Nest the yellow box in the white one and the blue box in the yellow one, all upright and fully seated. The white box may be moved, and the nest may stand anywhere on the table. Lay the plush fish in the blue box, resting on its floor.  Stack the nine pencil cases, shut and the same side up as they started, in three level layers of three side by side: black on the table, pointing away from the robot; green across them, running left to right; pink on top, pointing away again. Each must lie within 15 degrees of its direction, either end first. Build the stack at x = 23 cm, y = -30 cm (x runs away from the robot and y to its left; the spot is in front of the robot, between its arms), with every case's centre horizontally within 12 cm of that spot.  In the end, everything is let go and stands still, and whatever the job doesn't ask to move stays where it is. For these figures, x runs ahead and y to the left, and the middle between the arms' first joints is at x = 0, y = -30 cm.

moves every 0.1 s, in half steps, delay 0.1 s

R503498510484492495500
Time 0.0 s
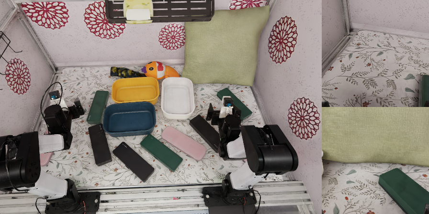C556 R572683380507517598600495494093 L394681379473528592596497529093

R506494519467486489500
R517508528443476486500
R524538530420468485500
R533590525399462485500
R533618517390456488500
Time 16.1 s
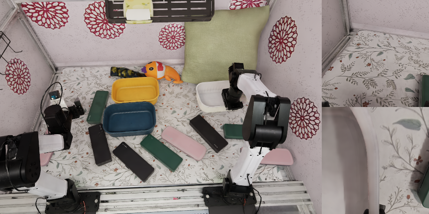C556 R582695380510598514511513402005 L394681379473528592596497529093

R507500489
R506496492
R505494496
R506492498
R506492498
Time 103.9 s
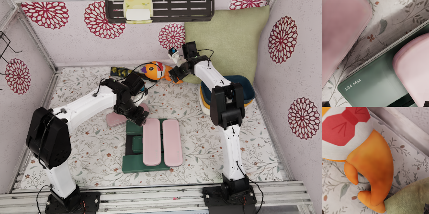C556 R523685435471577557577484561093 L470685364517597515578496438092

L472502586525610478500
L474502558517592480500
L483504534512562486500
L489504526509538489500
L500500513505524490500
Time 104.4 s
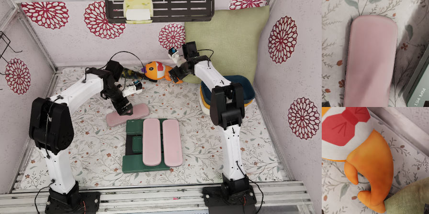C556 R523685435471577557577484561093 L460688379529595514544500410092

L509496508503516491500
L512494505503512489500
L511494503501508489500
L511496503501506489500
L511496503501506489500
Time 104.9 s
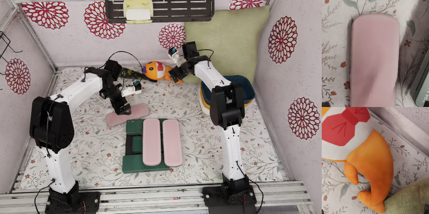C556 R523685435471577557577484561093 L460688379529595513539501408092

L509496503501504491500
L508498504502502493500
L506498505
hold
hold
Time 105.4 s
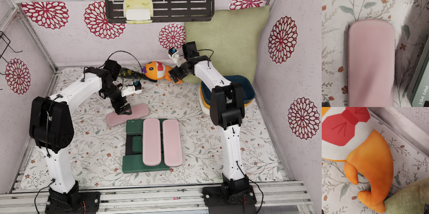C556 R523685435471577557577484561093 L461687379533593513538499407092

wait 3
L497502499
L497502499
L497502499
L497502499
L497502499
R495508518505506503500 L464530484492504515500
R488518535509510503500 L430558469484508530500
R484540545509512503500 L406580466482508537500
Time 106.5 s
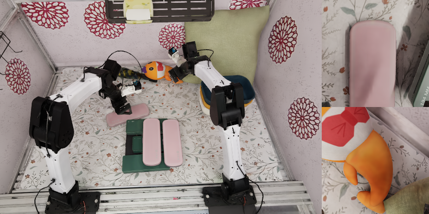C556 R523684436471575559578483560093 L459689379531594512537500407092

R479568546506512505500 L397588465481510541500
R474586546501508502500 L433576485492508530500
R471586542501506502500 L468562506505506515500
R475570533498504501500 L495546510506504506500
R481560520494502500500 L506538506504500501500
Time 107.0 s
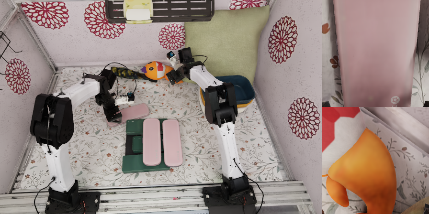C556 R520699442474576560580483557093 L447704376517598505535499406092

R485546519 L508532504
R489544518494500500500 L508532498502500499500
R492548515494500500500 L507532496499500498500
R494550514493500498500 L507532496
R496548508493500498500 L508520498497498499460
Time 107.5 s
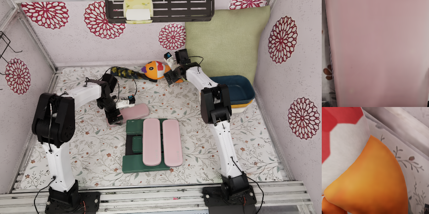C556 R518702446473575561580483557093 L447709377517598507535501406092

R499540503493498498500 L509506495497498499460
R501536497493498498500 L509498495497498499460
R501532497493498498500 L509496495499498498460
R499532496494498500500 L510494497499498498460
R499532496 L510490497
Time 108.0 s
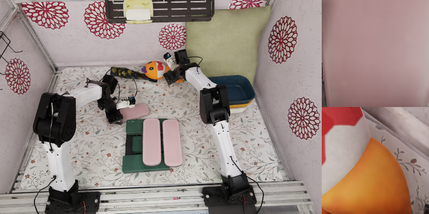C556 R517703447473575561580483557093 L447710377517598507536500407076

R499532496 L510490497
R499532496496498499500 L510490497
R497530497 L510490497
R499526498 L508490498
R499520498 L506490498
R503510501 L506492498
R503496503 L506492498
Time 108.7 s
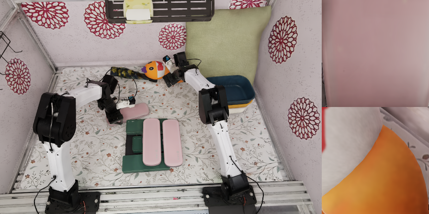C556 R517708446472577558579484559093 L447710377518598507537500407076

R503490503 L504492501
R503492503 L504492501
R503492503 L503492503
R503492503 L501494504
R503492503 L501494504
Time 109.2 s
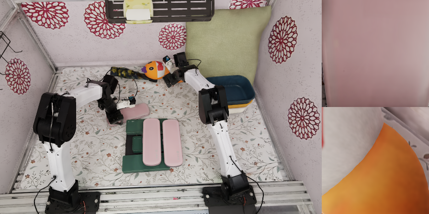C556 R517708446472577558579484559093 L448710377518598506537499407076

R503492501 L501494504
R503494501 L501496502
R503492501 L501496502
R503492501 L501496502
R503492501 L501496502
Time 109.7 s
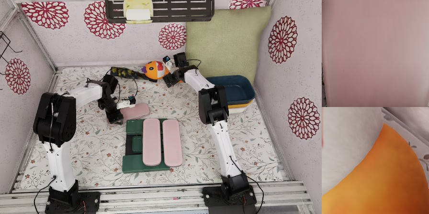C556 R517708446472576558579484559093 L448709377518598506537499407076

R502492499
R502492499
R502492499
R503492501
R500492500
R502490499500500500460 L500498500
R503488501500500500460 L500496500
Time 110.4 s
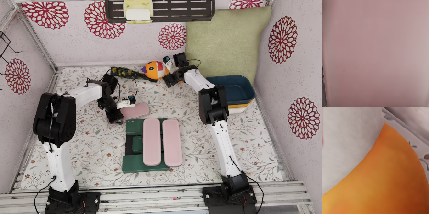C556 R517708446473576559579484559075 L448709377518598507537499407076

R500490500500500500460 L499464498498502501490
R497492499500500500460 L499430496
R496494499500500500460 L496384489494502502490
R496496499500500500460 L495356476492500502490
R496446499503500503490 L495362458489482505490
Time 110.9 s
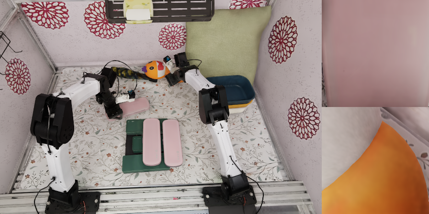C556 R518708447473576559580483558067 L449693380519598510537502407076

R495398497508500506490 L498382440488464510490
R501350491510500505490 L508444412486434509490
R505308488515498508490 L517490399488412508490
R512278484523494506490 L521522385490396507490
R520272477525488505490 L524532388495388506490
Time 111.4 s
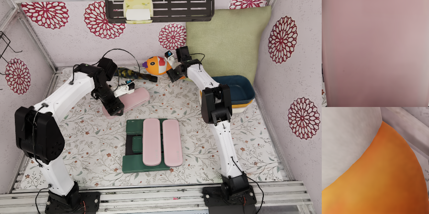C556 R520690445473575560580482557067 L454678362514598511564500423076

R545296457519484500490 L524530396501384504490
R563324441510484499490 L523526399507380502490
R592370419498484492490 L514524397506384506490
R607408404488484489490 L502528393505388509490
R618454393479482486490 L498532411505402511490
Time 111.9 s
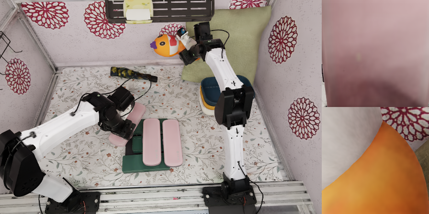C556 R538655436473570566577474558067 L464681335506599516596498471076

R620482386474480485490 L493538429507416510490
R619502384470478484490 L488534455507436510490
R617508384470478484490 L485528473507452510490
R617506391476476484490 L491516497509472508490
R616504393480476483490 L495508510508488506490
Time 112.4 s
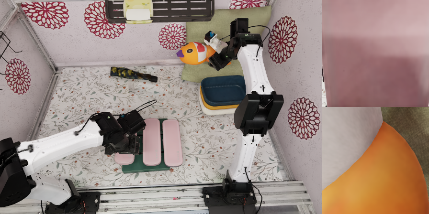C556 R569653416481583553572475565067 L467685323501599516600499504076

R615510398476476484490 L494506514506496506490
R613514404472476485490 L493506517506498506490
R596530412472480485490 L492506515504498507490
R583540422474484485490 L494506514504500507490
R538548459484490495490 L494506514504500507490
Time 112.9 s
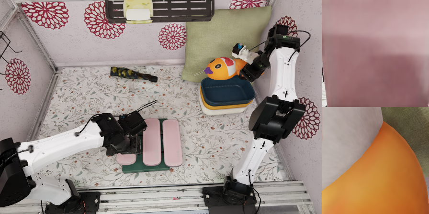C556 R598656399490591541566475571067 L468685323502599517600497505076

R503538489495496504490 L496506514504500507490
R481512506504496505490 L494506514504500507490
R479492513508496506490 L493506513504500507490
R478480511510496505490 L491506513504500507490
R477482507508496506490 L491506511502500508490
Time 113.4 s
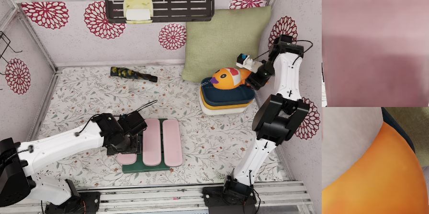C556 R601663397491593536565478573067 L468685323503598518600496505076

R476484505506496506490 L491506511503500510490
R476488503504496507490 L492506509503500510490
R478492503502496506490 L492506509502500508490
R482494503502496506490 L492504507502500506490
R488496502 L495502504
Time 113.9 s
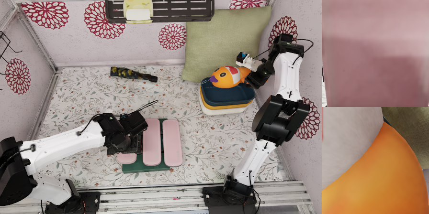C556 R599661398489592539564477573066 L468686324501598519600498505076

R494496500 L494502502
R497496499
hold
hold
hold
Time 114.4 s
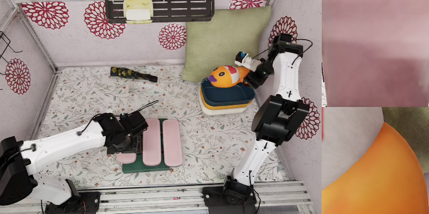C556 R598661398488591539564478573066 L468686325500598519600499504076

hold
hold
hold
hold
hold
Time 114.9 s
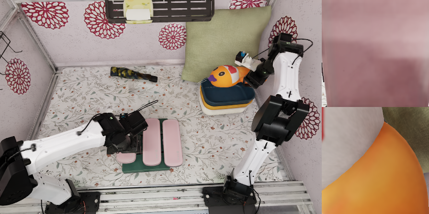C556 R598661398488591539564478573066 L467686325500598519600500505076

hold
R506520506500506494490 L503522503
R510538512500510487490 L508544506
R508570512499510484490 L514558506500498500490
R510594514499510482490 L520558504501494497490
R512594513500508485490 L523544506505494494490
R512584517503506489490 L520532504505496494490
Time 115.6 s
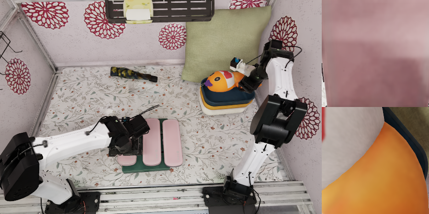C556 R596673397492593535565478573066 L468694325497598517600502506076

R497558518506502500490 L515522502505498496514
R479542515509500508490 L510516499503500497509
R468532510507498515490 L508508500503502497508
R462530505506498519490 L506502498
R475538506505496524490 L503466497
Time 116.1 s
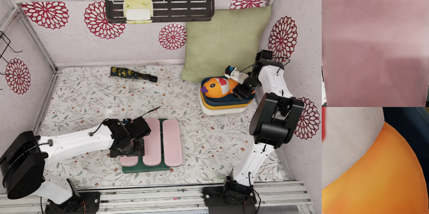C556 R593681398489592537566479572066 L469697326498598518600501506085

R485550505506494525490 L500434494500502500500
R489550504506492525490 L486396496501506502500
R492550502505490524490 L474376498501512502500
R500540500502494514490 L423412488497520503508
R501536497498496507490 L378456483494524506508
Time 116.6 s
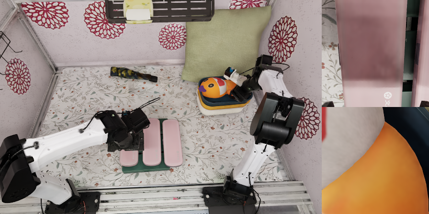C556 R590684399478588541567483572066 L467680328501598521600498503087

R503538495495498504515 L349486486495528506505
R505538494494498502515 L353492491498534501500
R505536494494498502514 L371490504503536497500
R505538488490498501500 L388488510506538494500
R506500479490496501500 L412494515508536493500
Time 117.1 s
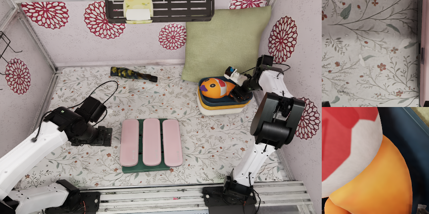C556 R590684400477588543567482572080 L434676329500597524600500497092

R506462471490494501500 L430498517510532493500
R505424467489494504500 L458494521512526492500
R505396467489496504500 L474488525514520491500
R494404445480514504500 L494488523513514494500
R484428421472532504500 L503492518511506495500
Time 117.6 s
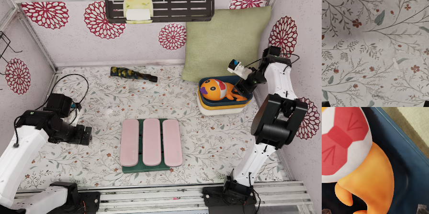C556 R591667399477588542565482573080 L420675331502597526600500491092

R468474390471556507514 L511494515509504495500
R462496378477572507514 L510494514507500496500
R448526353479582506508 L510494514507500496500
R447540349481588506500 L510496514507500496500
R451556341476590503500 L510496514506500494500
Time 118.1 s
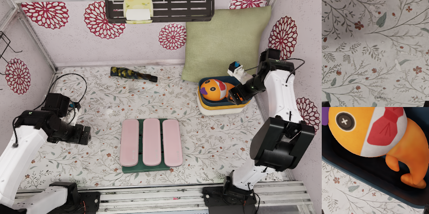C556 R579665371485592536588497547093 L420675332502596526600501490092

R453562334471590503500 L510496512506500494500
R465558358475582499500 L509496510505500494500
R474554376479572498500 L509498508
R483544424489548497500 L506500505
R486538460497528497500 L503500503
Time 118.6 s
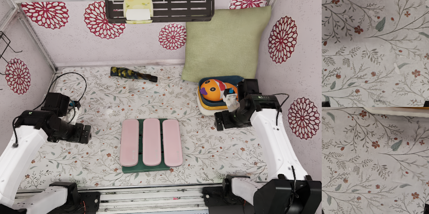C556 R567673343493595529599504510093 L420675333503596529600500491092

R496528489499516496500
R506520500498512494500
R513514507500510494500
R514512506500506492500
R514512506500504492500
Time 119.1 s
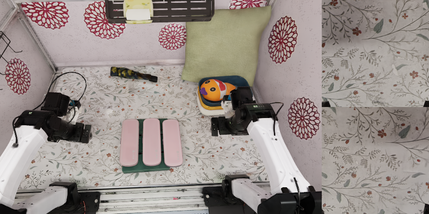C556 R565675341493595529600506505093 L421675333504596529600499490092

R514512504500504492500
R512512505498502494500
R508508504
R505506503
hold
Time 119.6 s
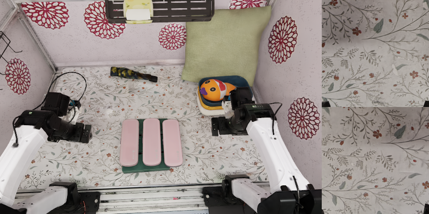C556 R566676342496596529600503503093 L421675333504596529600499490092

hold
hold
hold
hold
hold
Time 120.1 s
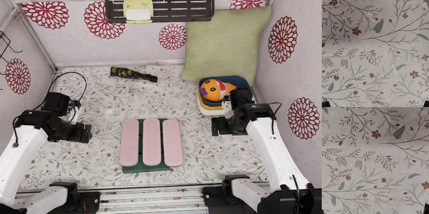C556 R566676342496596529600503503093 L421675333504596529600499490092

hold
hold
hold
hold
hold
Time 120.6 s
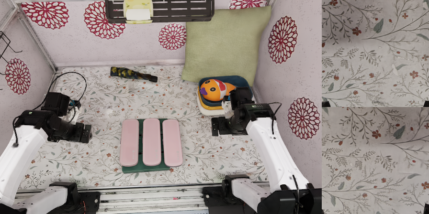C556 R566676342496596529600503504093 L421675333504596529600499490092

hold
hold
hold
hold
hold
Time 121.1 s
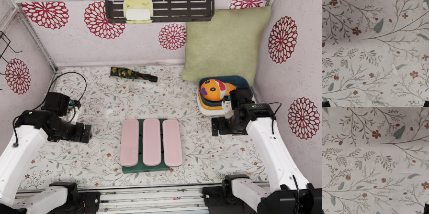C556 R566676342496596529600503504093 L421675333504596529600499490092

done
